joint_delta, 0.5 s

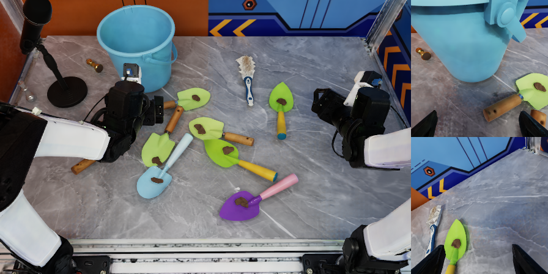R joints -5 92 27 41 -5 26, 404 -327 97, 91 1 -40, -18 -88 -44, 75. L joints -26 98 38 29 -22 -10, 412 171 94, 88 -1 -47, -3 -100 -4, 92. Camera -116 4 720, 55 -1 -84, -1 -100 0

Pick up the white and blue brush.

R450580591578296803471 L330726825293345320489
